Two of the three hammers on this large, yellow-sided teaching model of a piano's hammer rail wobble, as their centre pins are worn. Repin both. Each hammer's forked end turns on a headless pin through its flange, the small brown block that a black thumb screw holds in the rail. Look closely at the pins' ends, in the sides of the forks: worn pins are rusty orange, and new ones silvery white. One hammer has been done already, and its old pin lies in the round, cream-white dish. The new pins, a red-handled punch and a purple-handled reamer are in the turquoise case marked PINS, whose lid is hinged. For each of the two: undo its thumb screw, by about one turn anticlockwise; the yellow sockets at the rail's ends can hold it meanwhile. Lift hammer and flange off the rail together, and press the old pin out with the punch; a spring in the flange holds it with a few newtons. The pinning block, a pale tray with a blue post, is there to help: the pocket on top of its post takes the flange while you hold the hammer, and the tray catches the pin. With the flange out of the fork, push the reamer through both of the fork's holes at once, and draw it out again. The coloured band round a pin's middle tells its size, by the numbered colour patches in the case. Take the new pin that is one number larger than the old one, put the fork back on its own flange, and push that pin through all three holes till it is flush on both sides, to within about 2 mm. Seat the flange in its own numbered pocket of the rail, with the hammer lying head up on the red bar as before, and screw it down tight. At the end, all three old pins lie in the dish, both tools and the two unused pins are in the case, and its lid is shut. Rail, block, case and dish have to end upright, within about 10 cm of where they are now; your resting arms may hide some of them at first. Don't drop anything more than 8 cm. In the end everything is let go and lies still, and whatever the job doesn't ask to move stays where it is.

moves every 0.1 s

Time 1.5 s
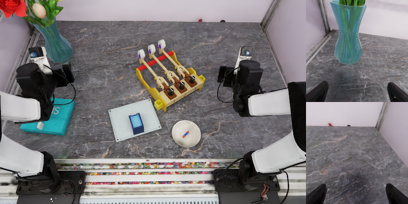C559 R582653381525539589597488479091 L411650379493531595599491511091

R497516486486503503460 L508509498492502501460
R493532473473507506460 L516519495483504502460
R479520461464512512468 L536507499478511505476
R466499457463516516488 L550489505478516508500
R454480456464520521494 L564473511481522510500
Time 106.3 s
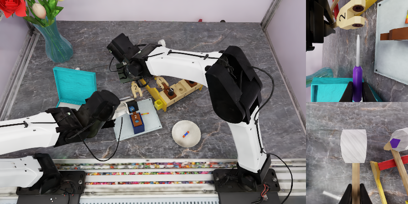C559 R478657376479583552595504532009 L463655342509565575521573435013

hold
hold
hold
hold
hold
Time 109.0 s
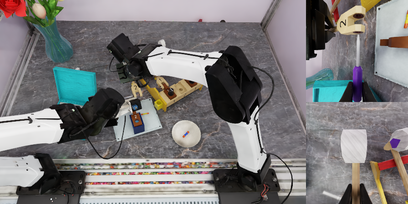C559 R478657376479583552595504532009 L465654342508567574520572433013

L505499502
L506498502
L506497503
L505497503
L505497502
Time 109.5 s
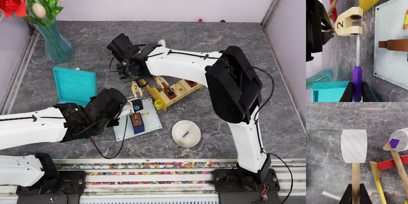C559 R478657376479582553595503532009 L465655343507567574519572433013

L505497502
L505497501
L505497502
L505497502
L504497502
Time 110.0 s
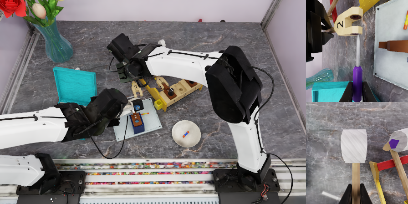C559 R479657376480582553595503532009 L466655343507567574519572433013

L504497501
L504497501
L504497501
L504497501
L504497501
L504497501
L503497501
L503497501
L503497501
L502497501
L502498501
L502498501
L502498501
L502498501
L502498501
L502498501
L501498501
L502498501
L501498501
L501498501
L500499501
L498499500500501498490
L496499500
L495500499
L491504497
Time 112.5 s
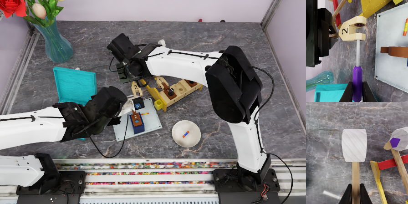C559 R478657375479583552595504532009 L467653343510566575521572434013

L491505497
L491505497
L491506497
L491506497
L491506498
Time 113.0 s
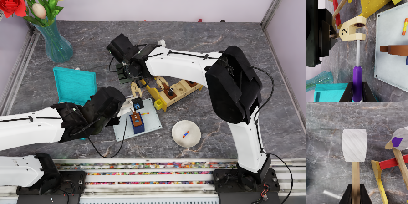C559 R478657375479583552595504532009 L467653343512566574521571433013

R502500502 L493506498500499503490
R503500503 L494505499499499503490
R503500502 L494505499499499503490
R503500502 L494505498499499503490
R503500502 L495505498499499503490
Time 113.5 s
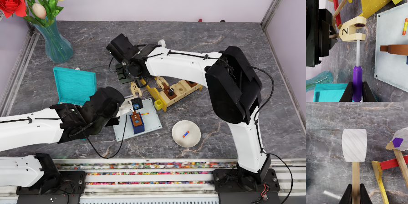C559 R477657375478583552595505532009 L467653343512565575522572434013

R503500502 L495505498499499503490
R503500501 L495505498499499503490
R502501501 L495505498499499503490
R502501500 L496505498499500503490
R502501500 L496504498499500503490
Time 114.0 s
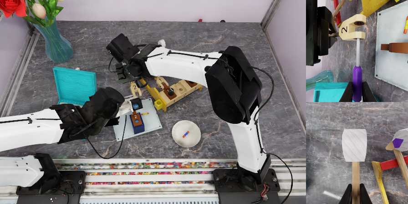C559 R477657375478582552594505533009 L466654343511565575522572434013

R502501500 L497504498
L498503499
L498503498
L499503499
L499502499
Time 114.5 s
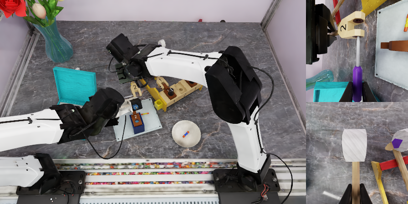C559 R478657375478582552594504533009 L466654343510565575521572434013

L499502499
L499502499
L500502499
L499502499
L499502499
L500502499
L500502499
L500502499
L500502499
L499501498499500501490
L498501497498499502490
L498499498
L497497498499498502490
L499498499
L502498501
L506495503
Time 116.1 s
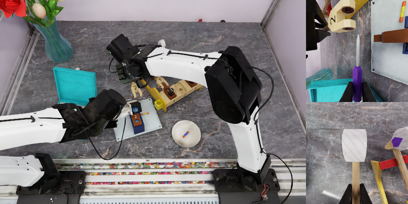C559 R478657375479583552595504532009 L464657341505569572516571431013

L510489506503498495490
L511485507504498493490
L511484507505498492490
L510485507504498493490
L510485507504499493490
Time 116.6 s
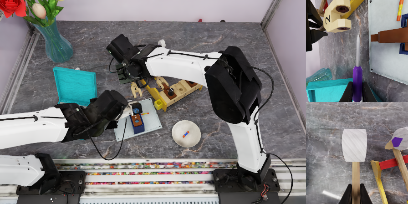C559 R478657375479583552595504532009 L464657341505570571515570430013

L509485507504498493490
L508487506504499494490
L506490505504499495490
L505492504503500496490
L503494503502500497490
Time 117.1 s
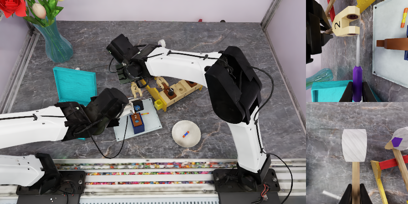C559 R478657375479583552595504532009 L465655342506568573518571432013

L503494503502500497490
L503494503502500497490
L503494502502500497490
L503494502502500497490
L503494502502500497490
L503495502502500497490
L503495502502500498490
L503496502
L503497502
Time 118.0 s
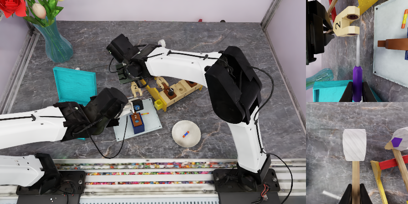C559 R478657375479583552595504532009 L466654342506568573519571432013

L503498502
L503498502
L503498502
L502498502
L502499501
hold
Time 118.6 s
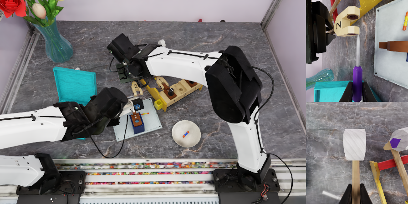C559 R479657376479583552595503532009 L466654342507567574519572433013

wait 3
R499499499
L498500499
R498499499 L496498499
L494496499
L494494499
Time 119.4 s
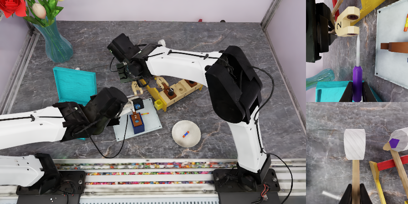C559 R479657376479583552595503532009 L466653343508566575520572434013

L494496499
L495498499
L495500499
L495501498
L495501498
L495501498
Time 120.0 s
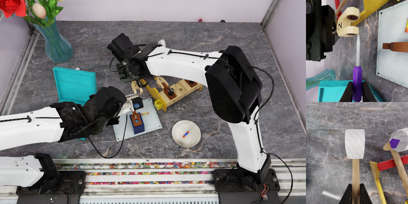C559 R478657376479583552595504532009 L466652343508565575520573434013

L495502498
L496502499
L497502499
R502501500 L497502499
L498502499
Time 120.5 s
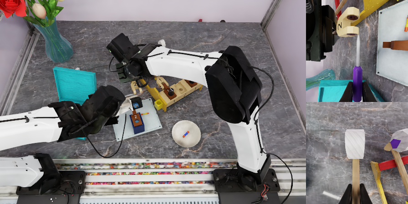C559 R478657376479582552595504532009 L466651343509566574520572434013

L498503499
L498503499
R501501500 L498503499
L498503499
L498503499
L498503499
R503501501 L498503499
R504501503500501499491 L498503499
R505501504 L498503499
R507501506 L498503499
R506501505 L498502499
R505501504 L498502499
R505501504 L498503498498500500490
R504501503 L498504498496501500490
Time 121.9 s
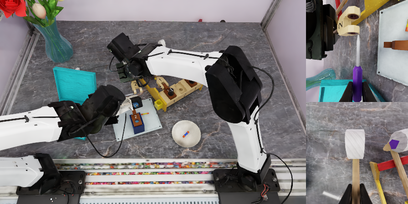C559 R479657376479582553595504532009 L465651343508566575520572434013

R503501502 L498505497495501500490
R502501501 L499504496495502500490
L501504496494503499490
L500504496493503499490
L500502496492503499490
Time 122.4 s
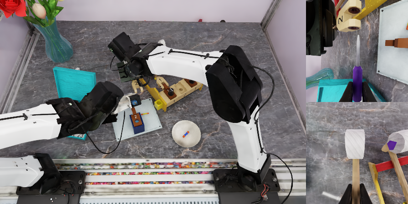C559 R479657377479582553595503532009 L464651343509569572522569431013

L500502495492503499490
L501502495491503499490
L500503495491503499490
L500503495491503499490
L499504495492504499490
